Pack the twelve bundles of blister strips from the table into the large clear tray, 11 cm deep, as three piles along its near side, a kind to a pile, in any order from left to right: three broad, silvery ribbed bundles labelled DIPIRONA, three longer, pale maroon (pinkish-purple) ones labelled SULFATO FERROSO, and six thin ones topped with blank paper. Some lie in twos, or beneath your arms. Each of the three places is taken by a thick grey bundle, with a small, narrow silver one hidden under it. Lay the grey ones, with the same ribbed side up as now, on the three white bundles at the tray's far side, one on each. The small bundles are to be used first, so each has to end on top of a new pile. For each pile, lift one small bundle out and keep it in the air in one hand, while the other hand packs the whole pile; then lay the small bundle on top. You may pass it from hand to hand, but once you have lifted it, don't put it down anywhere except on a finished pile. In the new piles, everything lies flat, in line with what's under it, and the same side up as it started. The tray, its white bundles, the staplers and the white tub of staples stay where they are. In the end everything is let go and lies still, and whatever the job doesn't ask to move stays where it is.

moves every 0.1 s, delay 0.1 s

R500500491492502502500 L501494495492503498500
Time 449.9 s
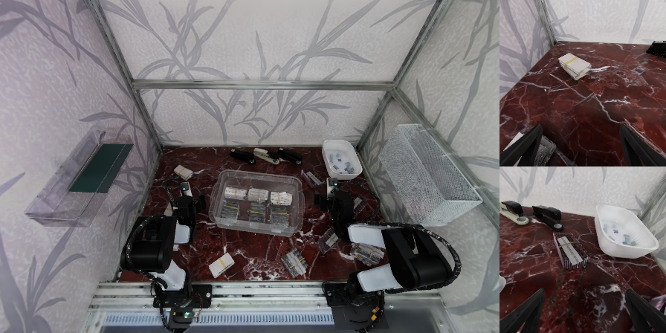C551 R587699378508540591599484499094 L433706376478541588597505522094

R501500483484503503500 L501489490485505496500
R500491477481505506500 L503471491484507494500
R498483476480506508500 L504461495484507493500
R497487471477507509500 L511472490481506493500
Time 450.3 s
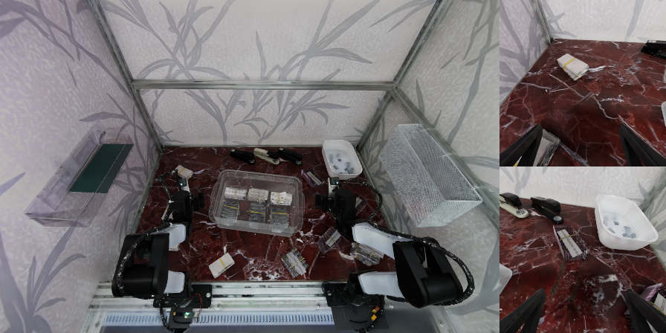C551 R587697374508550586599487499094 L433698375483548586598503518094

R498493467474507508500 L517485484478506494500
R499496464473507507491 L527494478476506495491
R499496463474506506491 L535493476476506495491
R499498468479505505494 L533492479481505496495
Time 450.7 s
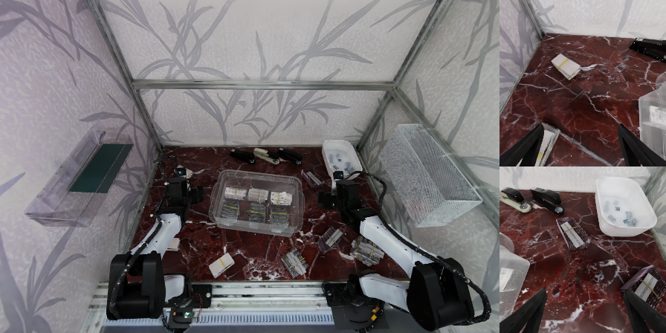C551 R586691368508566575600494495088 L438690374491563577599501511088

R499495468480505504495 L532491479482503497489
R498492468480504504500 L533493479481503498490
R498488473483504504500 L529493483483502499494
R497487472483504504500 L529496483482502500495
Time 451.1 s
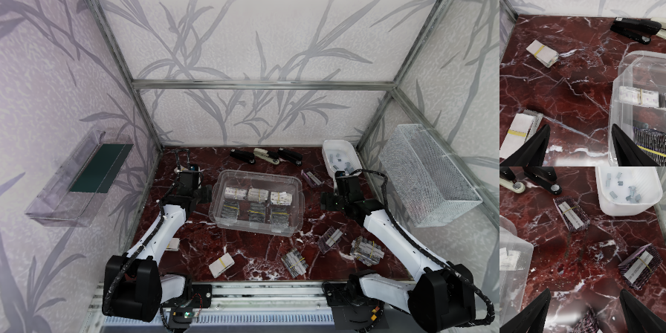C551 R585688360507579561600497493081 L451686370500575566600498502075

R497490469481504503500 L529501480480502501500
R497492471482503502500 L526501481482502502500
R497491471481504502500 L528500482483502502500
R497491470480504503500 L529500481482502503500
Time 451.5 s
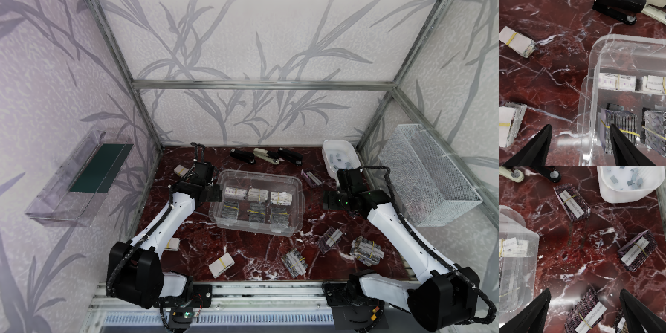C551 R584683355506586550600499490081 L462685366504585553600498496071

R497491473482503503500 L526500483484502503500
R497490477485503502500 L525501484483502503500
R497489480486503502500 L523504483482502503500
R498492485490502501500 L522507485482503503500
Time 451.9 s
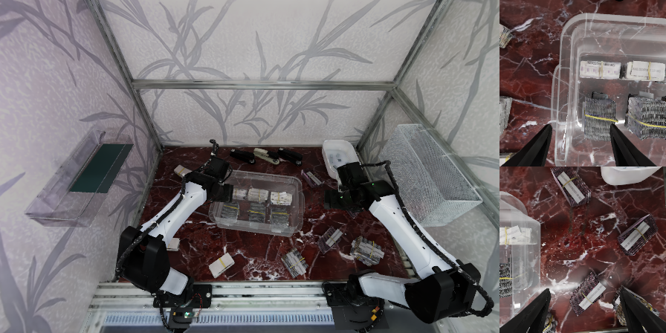C551 R583679350504592539599501488081 L472685363505592540600498491071

R499496489492502501500 L519509485483503502500
R500501489494501500500 L513512485484503502500
R500501492495501500500 L511512487486503502500
R500499494497501500500 L508509490489502502500
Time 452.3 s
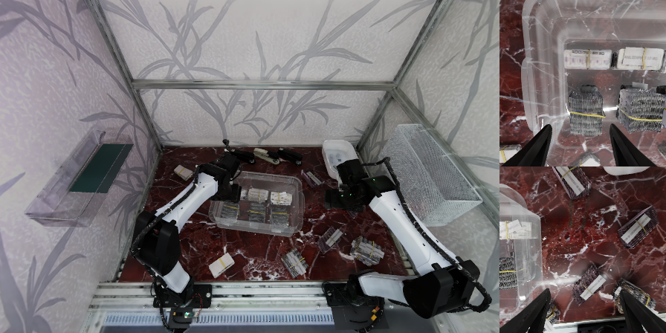C551 R582677348503594534599501487081 L479689361505596526599498486071

R500499495 L504509491492501502500
R500499497 L502508492494500502500
R500499498 L501508492495500502500
L501510492495500502500
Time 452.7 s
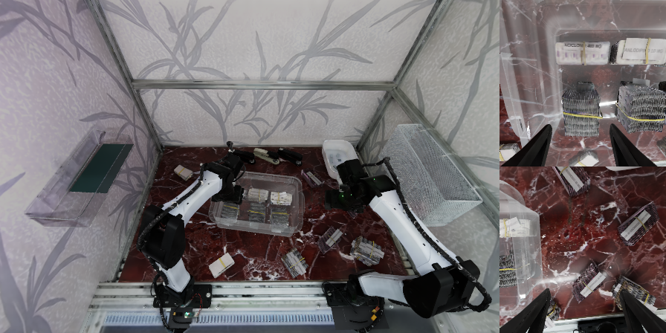C551 R582677347504595532599501486081 L481692361505598520599498485071

L501511492494500502500
L500513493494500502500
L500514493494500502500
L500510493495500502500
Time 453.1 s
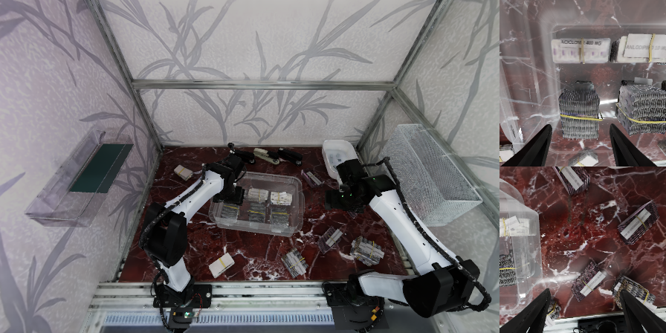C551 R582677346504595531599501486081 L481694360505598518599498485071

L499507493496500502500
L499505493497500502500
L499505493497500502500
L499505493497500502500
L498505493497500502500
L498505493497500502500
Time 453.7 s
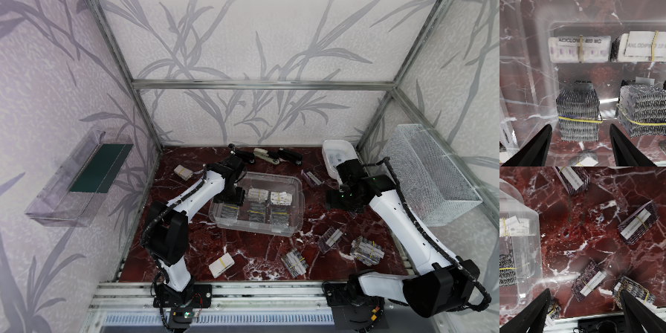C551 R582677346504595531599501486081 L482695360505599517599498484071

L498504495497500501500
L498502496
L498501497
L498500498
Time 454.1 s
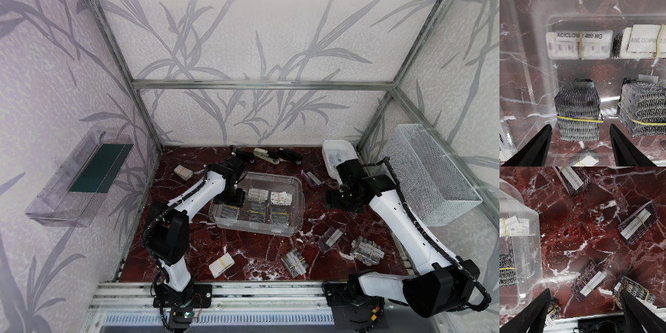C551 R582677346504595531599501486081 L482696359504599515599499484071

hold
hold
hold
hold
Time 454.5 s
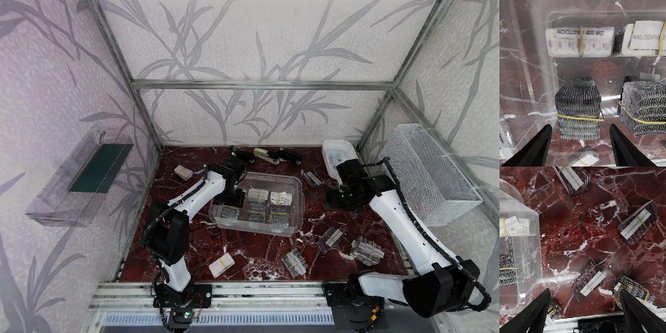C551 R582677346504595531599501486081 L481696358503599514599499484071

hold
L498508502502497505500
L497515504504495510500
L496515505504495510500
L498516505504497508500
L497513506504498505500
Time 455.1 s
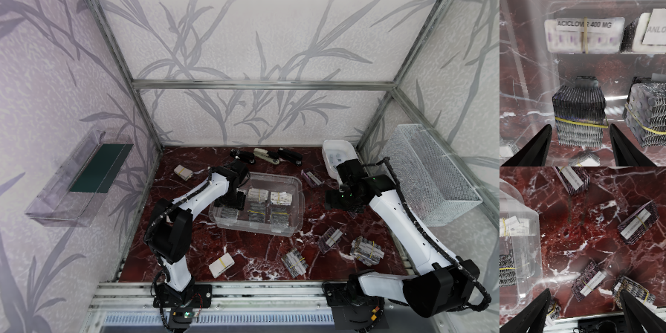C551 R582677346504595531599501486081 L481700357497599513599505486071

L497513506504498503500
L499512505503499503500
L500511505503499502500
L501510505503499502500
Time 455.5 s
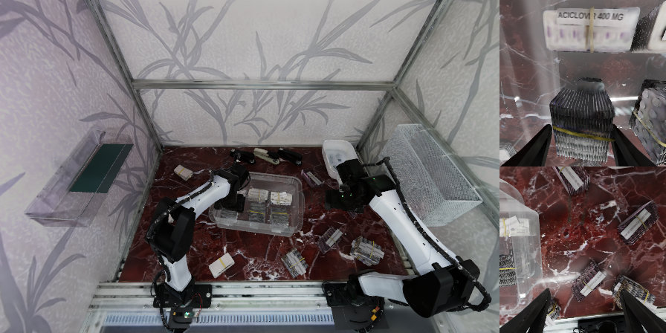C551 R582677346504595531599501486081 L480704357494599513599507487071

L500510504503500502500
L501510504502500502500
L500507504502500502500
L500504505503500502500
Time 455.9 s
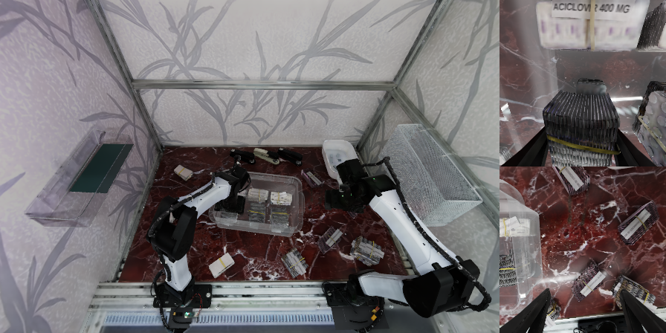C551 R582677346504595531599501486081 L480707357494599513599508488071

L500502504503500502500
L500501504503500502500
L500501504503500502500
L500501504503500502500
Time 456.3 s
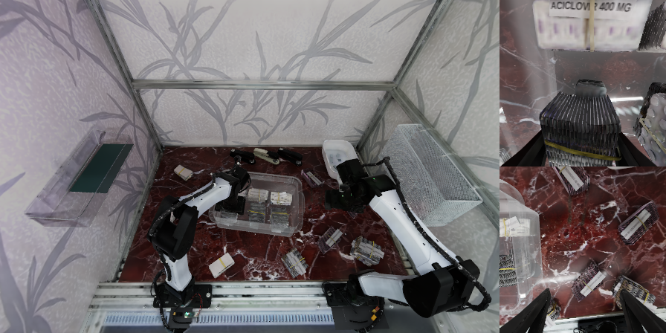C551 R582677346504595531599501486081 L480707357494599513599508488071

L500501503
L500500502
hold
hold
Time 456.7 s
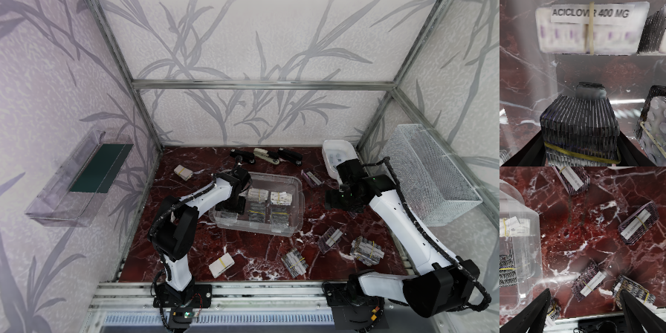C551 R582677346504595531599501486081 L480708358492599515599510488071

hold
hold
hold
L500500500499500500460
L500500500499500500460
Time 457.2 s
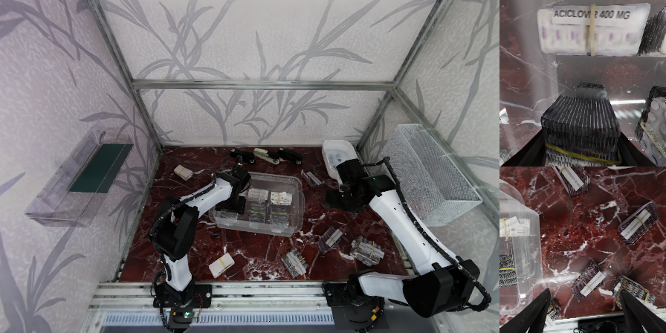C551 R582677346504595531599501486081 L480708358492598516599510488065

L500500499499500499460
L500499499499500499460
L500499499499500499460
L499491497498500500490
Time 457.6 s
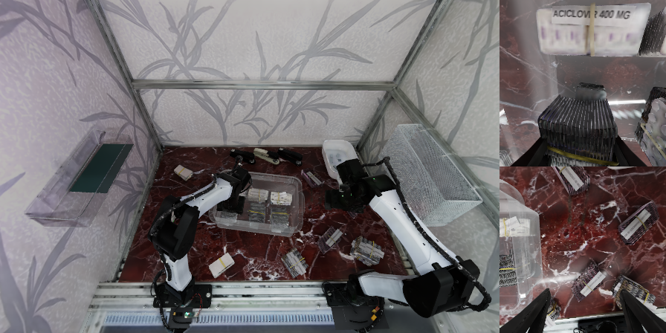C551 R582677346504595531599501486081 L480708358492598516599510488059

L497482495
L499473498
L501466502501500499490
L503471504503500498490
L502480502502500498490
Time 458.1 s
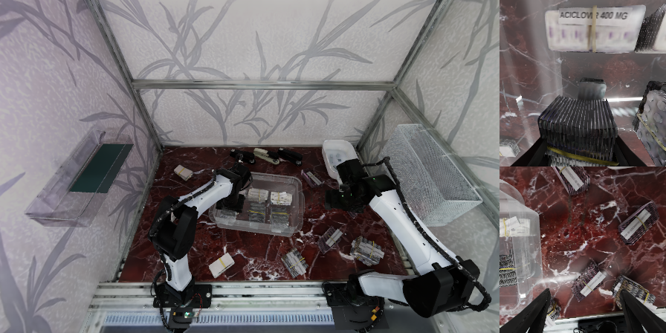C551 R582677346504595531599501486081 L480703358491599513599511488059

L500487499
L501487501502500498490
L501487502503500497490
L502487504504500497490
